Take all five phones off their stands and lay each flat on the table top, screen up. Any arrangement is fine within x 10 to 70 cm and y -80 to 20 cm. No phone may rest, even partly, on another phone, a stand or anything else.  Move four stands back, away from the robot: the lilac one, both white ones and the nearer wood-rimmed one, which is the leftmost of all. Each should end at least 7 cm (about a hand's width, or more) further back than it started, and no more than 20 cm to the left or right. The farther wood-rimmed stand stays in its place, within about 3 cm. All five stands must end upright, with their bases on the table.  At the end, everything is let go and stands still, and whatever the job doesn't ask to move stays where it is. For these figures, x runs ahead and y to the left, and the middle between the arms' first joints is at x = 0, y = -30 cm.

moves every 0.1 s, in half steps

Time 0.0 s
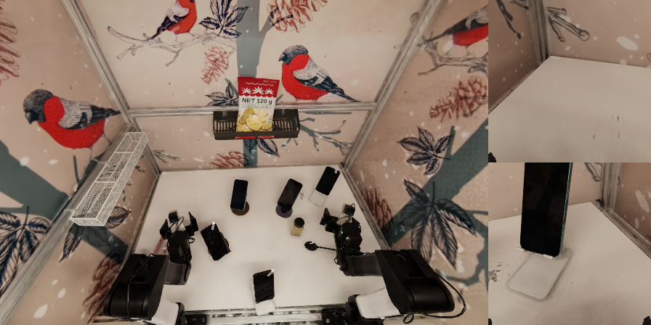C546 R604695359525524594596506473093 L428692353465516592594504535093

R493486526494508502500
R488474550490516502500
R489466554491516504500
R491460558491522504500
R498472553483528505500
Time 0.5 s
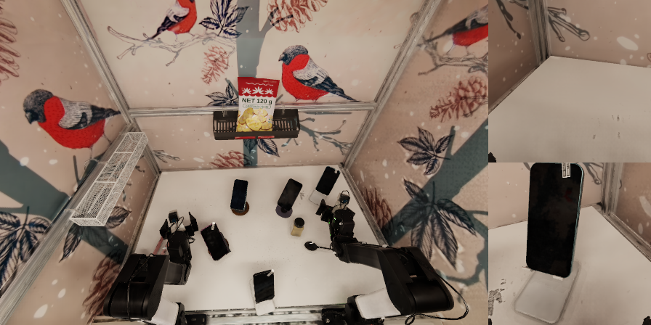C546 R601690368530528591594506468093 L428692353465516592594504535093

R495470562480530504500
R493470568478530505500
R497486557475530503500
R498498544473530502500
R502506521478522500500
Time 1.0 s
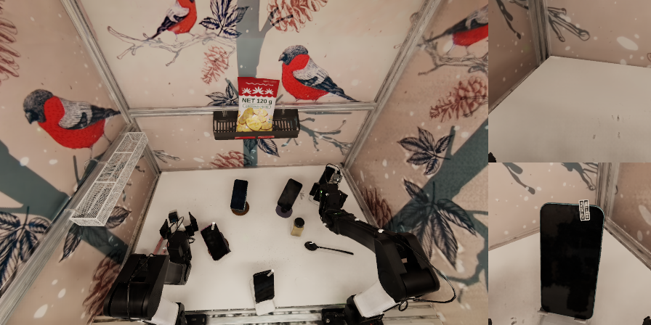C546 R598682384540536584589505455093 L428692353465516592594504535093

R503504514482520499500
R503502514485518500500
R500492522489518500500
R496488521492516501500
R499490513494514500500
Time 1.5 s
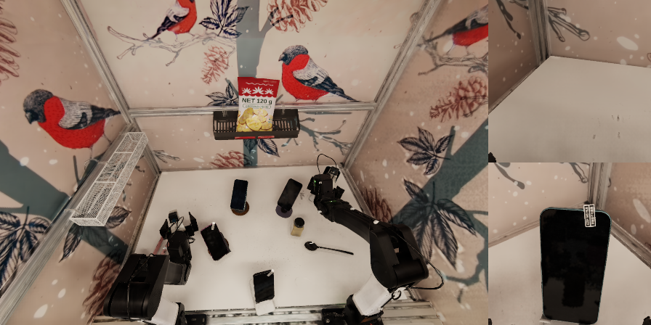C546 R597681388546543578585502448093 L428692353465516592594504535093

R499494509493512499500
R501494508493510499500
R500492511495510498500
R499488513496510500500
R498488512497510499500
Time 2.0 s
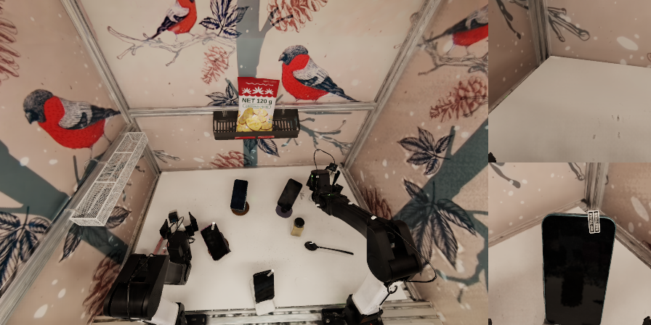C546 R597680391549546575584501445093 L428692353465516592594504535093

R498492505497508499500
R500494500499508498500
R499496498499506498500
R500494500501506497500
R501492502
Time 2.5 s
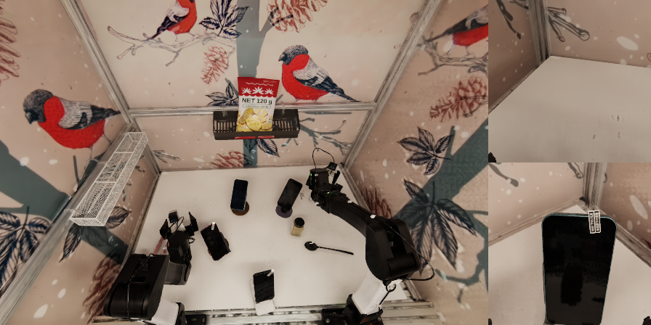C546 R597680391550547573583500444093 L428692353465516592594504535093

R499492503
R499492503
R501494502
hold
hold
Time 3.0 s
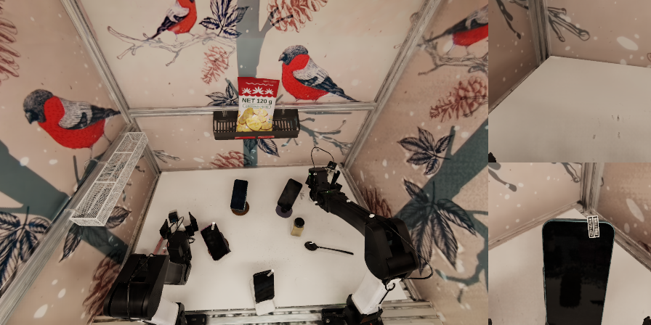C546 R597679391552545573582500442093 L428692353465516592594504535093

hold
hold
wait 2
R521504520500504500500
R540506540502508499500
R552514554502508499500
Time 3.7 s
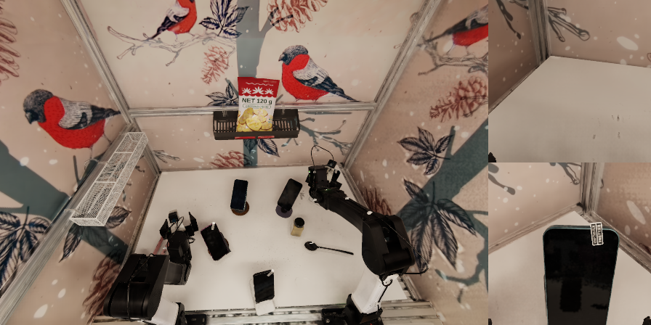C546 R599680395553545571580500440093 L428692353465516592594504535093

R556520553501506497500
R541516542
R525508540
R515502537505494502500
R510500537505494502500
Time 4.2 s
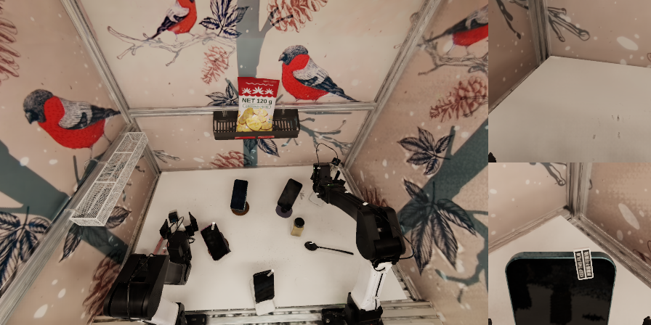C546 R607685401557546568577498436093 L428692353465516592594504535093

R508500531505494502500
R512502525504494500500
R512502523504494500500
R510500524504494500500
R505498522505494502500
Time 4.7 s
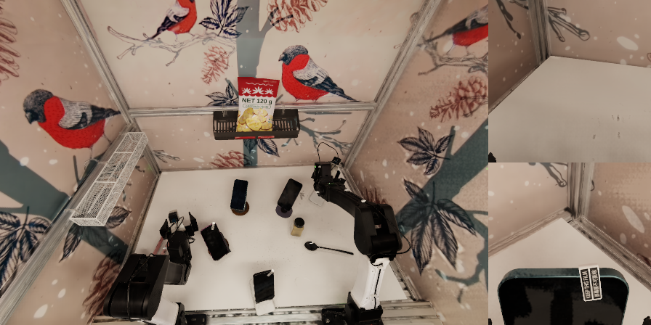C546 R609686404557546568577498436093 L428692353465516592594504535093

R505498522505494502500
R506498521505494502500
R506496519504494500500
R504496516504494500500
R501494513504494500500
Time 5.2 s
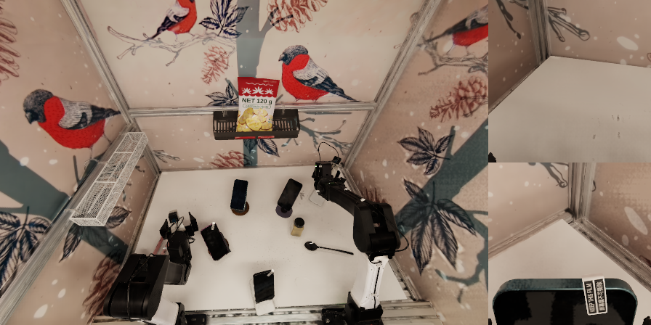C546 R610687406557546568577498437093 L428692353465516592594504535093

R500492511505494502500
R500494511504494500500
R500494511504494500500
R501494508
R500498504
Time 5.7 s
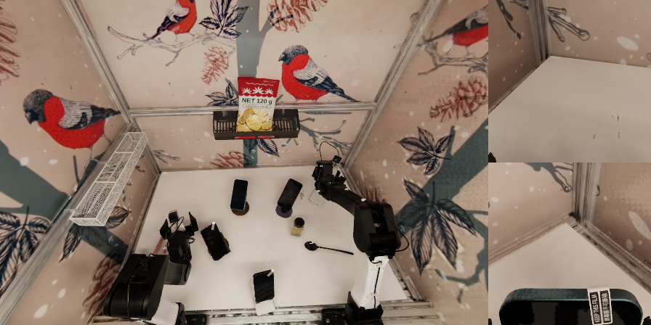C546 R610686407556544570579500438093 L428692353465516592594504535093

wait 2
R499504498
R501506497
R501506497
R501504497
R501506497
R501506497
R501504497
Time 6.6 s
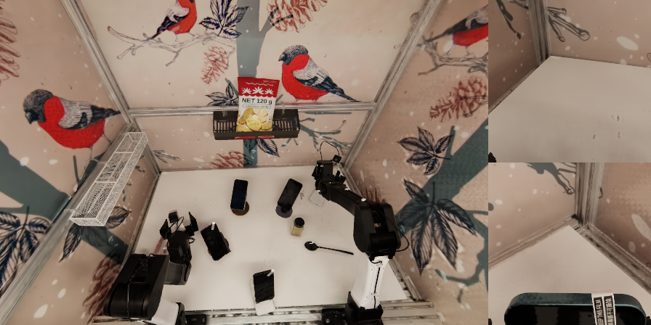C546 R610686408555544571579500439093 L428692353465516592594504535093

R501504497498502501464
R501504497498502501464
R501504497498502501480
R499504498498500501487
R499504498498500501487
R499504498498500501487
R502500499
R503494501
R504484505
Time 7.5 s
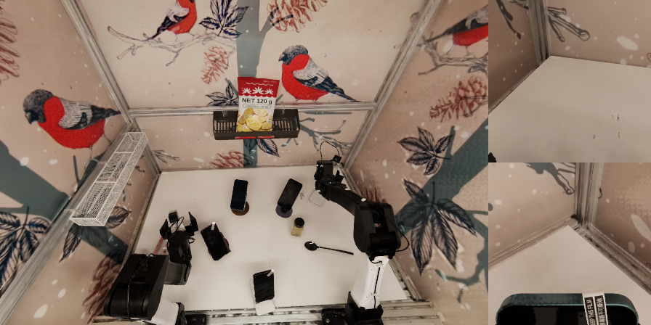C546 R610686408555544571579500439071 L428692353465516592594504535093

R507474508
R508460510
R512446513
R503418503
R494394496508500499490
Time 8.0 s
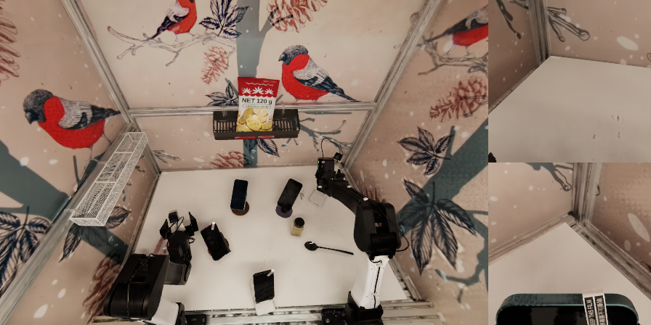C546 R611684408555548568579497439071 L428692353465516592594504535093

R491402495511500500490
R496408495513502499490
R497410497517502500490
R496408501520502501490
R497406503522502500490
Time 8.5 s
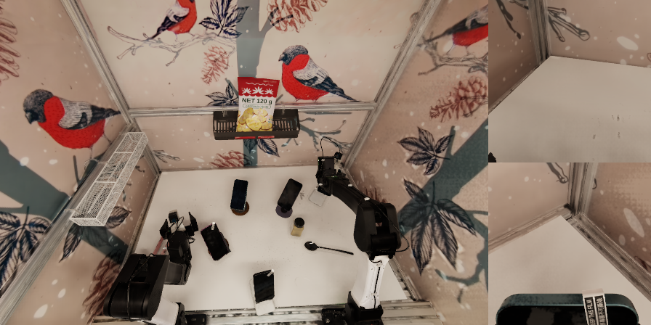C546 R611684407555552566579493439071 L428692353465516592594504535093

R495404504524502501490
R495410504523500499490
R499432503517502500490
R503464503511502500490
R504494505
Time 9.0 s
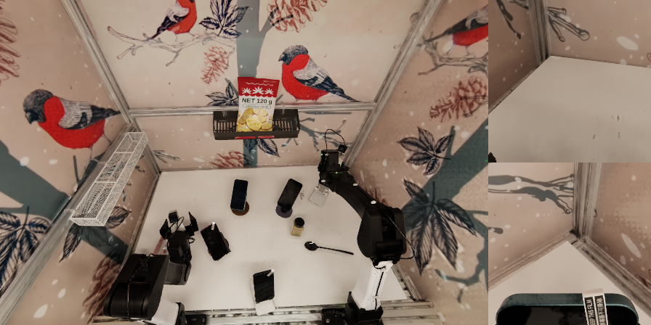C546 R611670407555544571579500438071 L428692353465516592594504535093

R503514501
R503518501
R503518501
R503518501
R503518501
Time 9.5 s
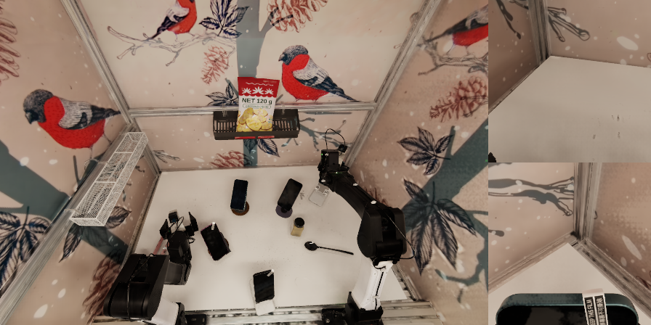C546 R611670408555544571579501438071 L428692353465516592594504535093

R502518499
R502520499
R502518499
R500516500
R498512501
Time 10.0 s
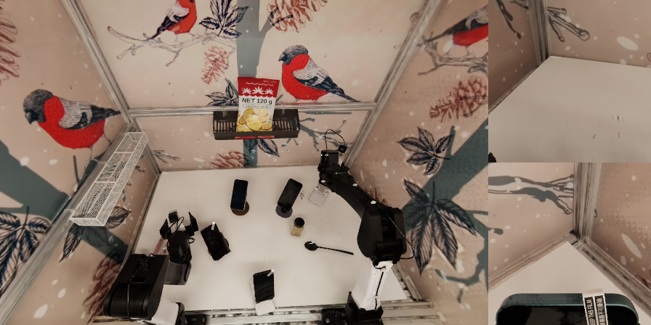C546 R611671407555544571579501438071 L428692353465516592594504535093

R498510501
R501510502
R501508502
R500506500
hold
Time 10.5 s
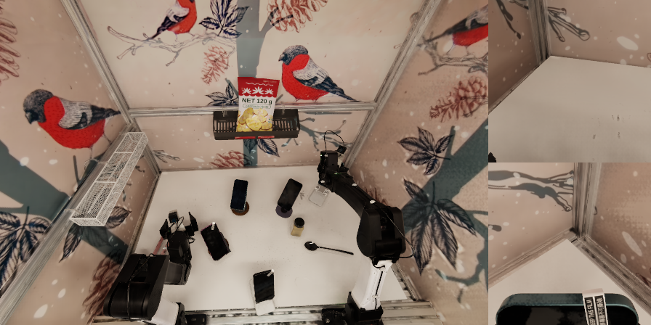C546 R611672407555545570579500438071 L428692353465516592594504535093

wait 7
R498512486493500505490
R498526473486500512490
R497544454473498519490
R494556438464498528490
R495562424457498532490
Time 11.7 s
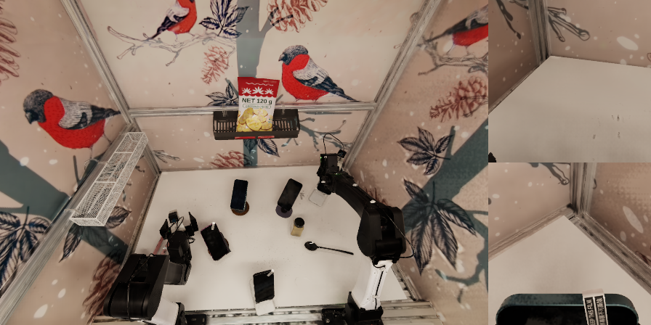C546 R610680403551557564579499438071 L428692353465516592594504535093

R493562414456498535490
R492536432467498526490
R489532429468498528490
R486534424465498531490
R487520436471498525490
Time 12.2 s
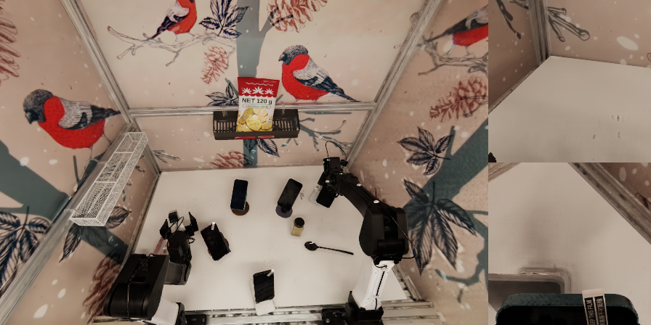C546 R610692393540577550579499438071 L428692353465516592594504535093

R491526428467498526490
R488534421464498529490
R486522434471498525490
R487532425466498527490
R486542417461498531490
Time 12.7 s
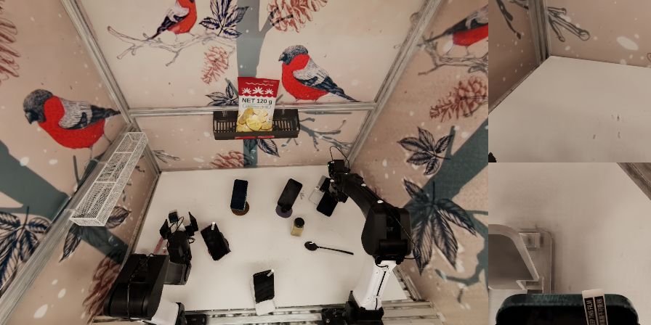C546 R610699385529588537578500438071 L428692353465516592594504535093

R483536427466498527490
R487546419460498529490
R481558411454498531490
R481552421459496527490
R480568419457496526490
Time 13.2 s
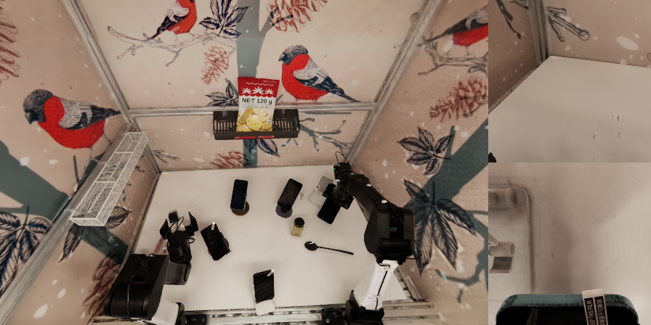C546 R610704376517595525577503437071 L428692353465516592594504535093

R480574419457496526490
R480572424460494523490
R481568432464494519490
R482558445472494516490
R481552454477494513490
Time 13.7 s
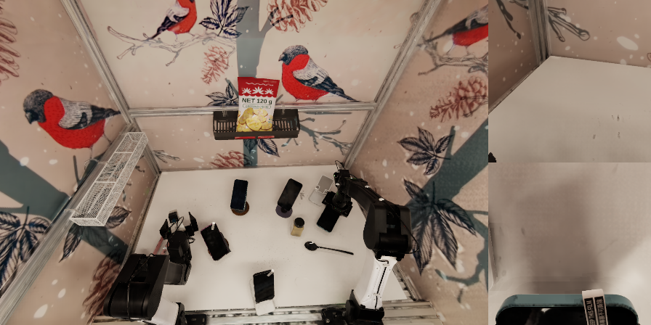C546 R609713370509599514577501437071 L428692353465516592594504535093

R484546461478494511490
R488538464480496510490
R488532466482496509490
R488530466484496509490
R488532464483496507490
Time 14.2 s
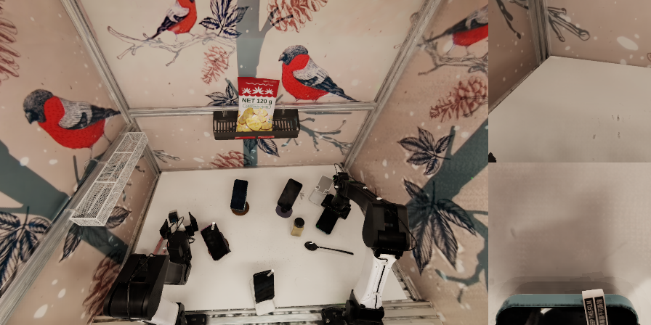C546 R609718370508599512577502437071 L428692353465516592594504535093

R488530464481496507490
R488530466481496507490
R488532464481496507490
R488526464483496507490
R488524464483496507490
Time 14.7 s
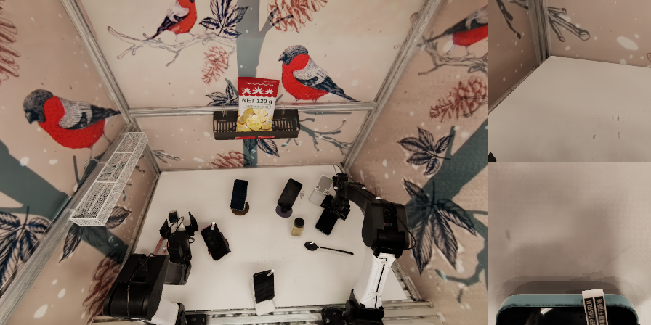C546 R609720370507599512577502437071 L428692353465516592594504535093

R488524464483496507490
R488524466483496507490
R488524466483496507490
R488524466483496507490
R491522467483496507490
R492518471484498504490
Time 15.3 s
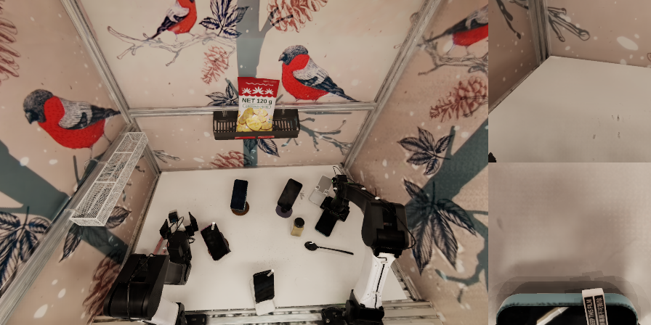C546 R608722368505599510578502438071 L428692353465516592594504535093

R495512478488498503490
R496510480490500502490
R496510480490500502490
R496512480490500502490
R498510479490500502490
R498512479490500502490
R496512480490500502490
R496510480490500502490
R496510480490500502490
R498510479490500502490
R497512477490500502522
R498512479490500502522
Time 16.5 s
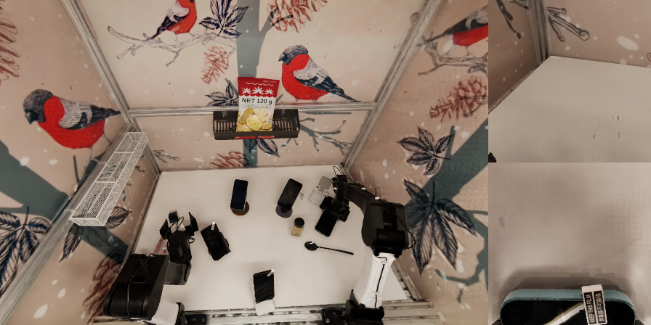C546 R608722368505599510579502438083 L428692353465516592594504535093

R497512477490500502517
R498512479490500502500
R499510481490502502500
R499510481490502502500
R500506483490502502500 L500474483494496496500
R499502481490502502500 L500450468488492492500
R498500486492502501500 L497444465488492492500
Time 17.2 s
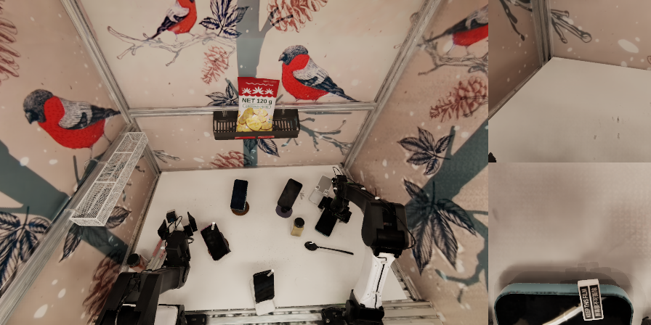C546 R607722367505600508579501439091 L428685350464515592593501536093

R500494489 L520464459480488489500
R500486496 L540508456464486486500
R499480498 L557520445455486486500
R499478498 L530516451466482490500
R499464503 L524516447469478493500
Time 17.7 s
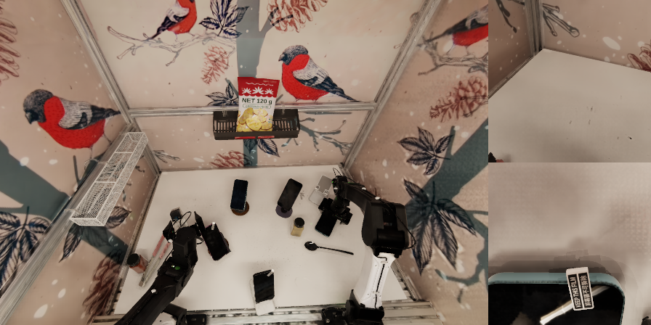C546 R607722364504600504579499438092 L439678344465528589593496538093

R499450507 L531524444467476494500
R498436512507500497500 L551512439469476493500
R498436522512500497500 L534500450478478494500
R491420525519500494500 L524504447479474496500
R482406525525500492500 L525514440478472498500
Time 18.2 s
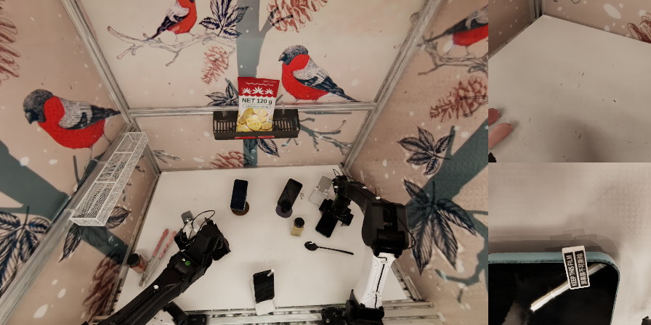C546 R606720361503600498579496438092 L452679337463544582590495543093

R473390524528500489500 L544508437478474498500
R476392527528500489500 L528502448483478500500
R464398519532502487500 L516500444483474500500
R454402514534504484500 L519500441483474500500
R440398511539504480500 L537496438481476501500
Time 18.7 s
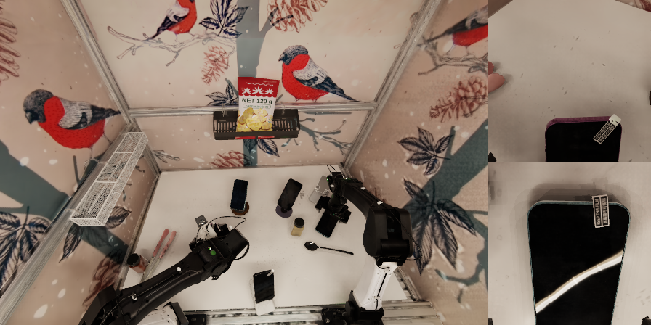C546 R598709359508600504580496440092 L467680329461556573586495550093

R455410518536504483500 L518494449487480505500
R456410524539506484500 L506496450485480506500
R455412527541508484500 L504496451483482505500
R445408524544508480500 L519494451480484504500
R451412528542506485500 L512496461483490507500
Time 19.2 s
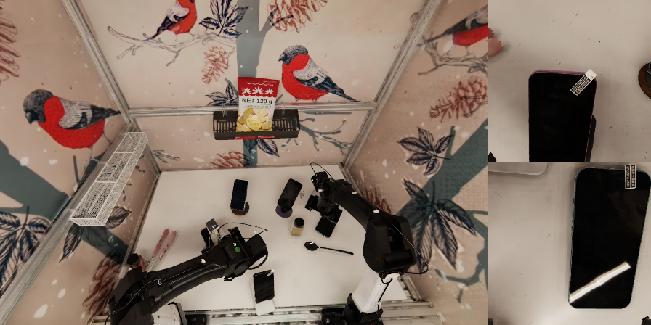C546 R586701358517597515582494443092 L477680323459563566582493557093

R453410534544508487500 L497498467484490509500
R452408537544510487500 L489500472483490511500
R441400541549510482500 L495498476482492509500
R447404541545506488500 L494496479485494510500
R450400546548508489500 L485496480488496513500
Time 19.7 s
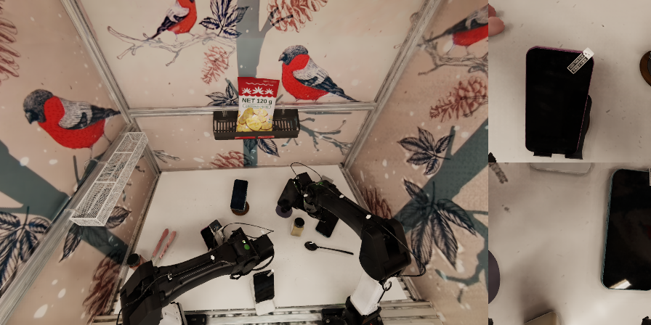C546 R574696359526593526582493444092 L480681321459568561578493562093

R450400546547510488500 L478494483491498515500
R438396549549510487500 L479494485492500516500
R446412543541508490500 L480492487492500516500
R448424542539508489500 L480492487493500516500
R453426543538510487500 L480494489493500514500
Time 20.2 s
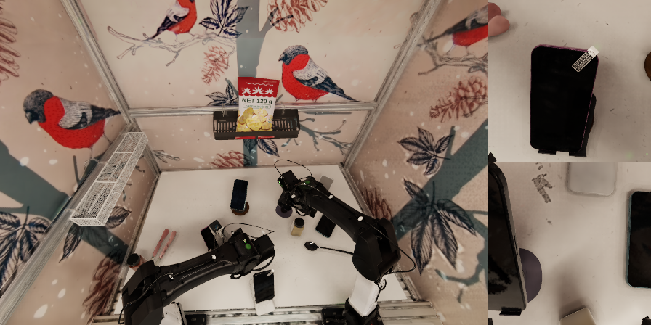C546 R564687364533586539582494443092 L479680320457568559578495562093

R446420548540510488500 L480496489494502513500
R455424538536508494500 L484496493496500510500
R464428534535508495500 L490496496499500507500
R474430532532508494500 L495498498
R469430536533508495500
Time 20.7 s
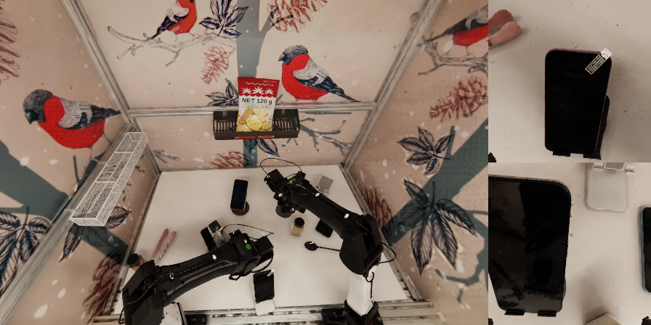C546 R555683368539580546581494442092 L477680319454568557578501562093

R467434531531506496500
R474438528529506497500
R482440525527506498500
R484440526528506500500
R482440525528504500500
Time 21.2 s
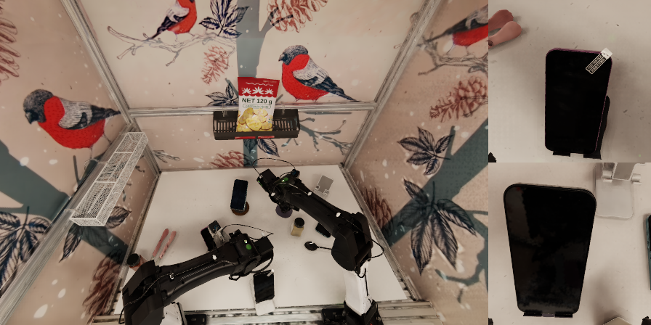C546 R551681370542576549581493442092 L477680319454568557578501562093

R477438524529504501500
R477438524529504501500
R481440523527504502500
R487444520525504503500
R492446518523504504500
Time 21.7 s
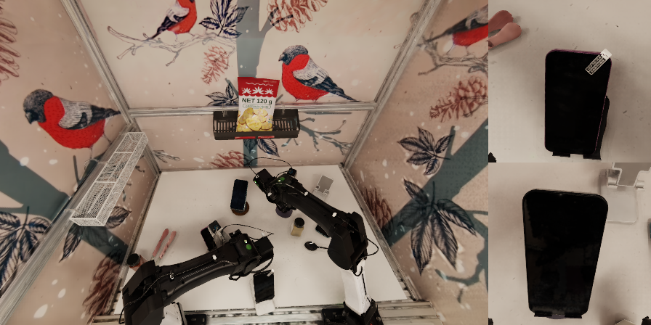C546 R549680371543574551581493442092 L477680319453567558578501562093

R492446518523504504500
R492446518523504504500
R492446518523504504500
R493454514521504504500
R495468509514502503500
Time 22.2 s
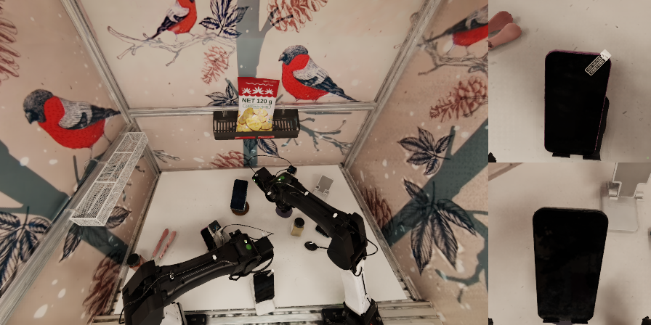C546 R548676373544571555580496441092 L477680319453567558578501562093

R498478505510502504500
R500482504506500504500
R499484503504500505500
R501486502
R500488500
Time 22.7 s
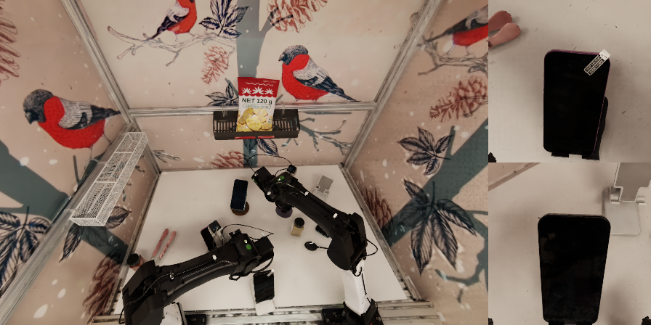C546 R547675374544569557580499440092 L477680319454567558578500562093

R502490499
R502492499
R502494499
hold
hold
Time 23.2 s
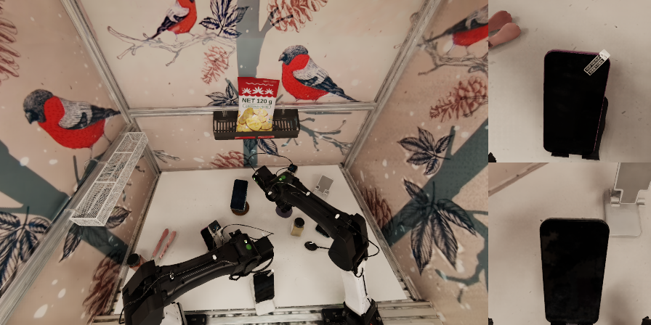C546 R547673374543569558580500440092 L477680319454567558578500562093

hold
R499504498
R499504498
R499504498
R499504498
R499504498
hold
R499504498
R517516515498502501500 L486516523498506501500
R535530533 L472530544497512499500
R535532533 L474526543497512499500
R537542539497502499500 L476520557502512495500
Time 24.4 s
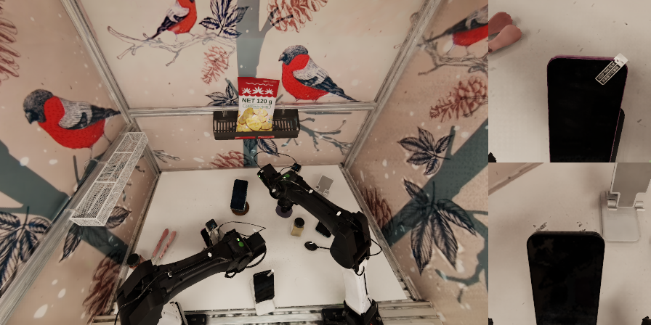C546 R553676377544570556578500438092 L472686323453568557580504560093

R526544539 L486520562505516491500
R519544536 L485524558504514494500
R515550533 L486522555504512494500
R513548532 L497514551507510491500
R510546530 L498514544507508491500
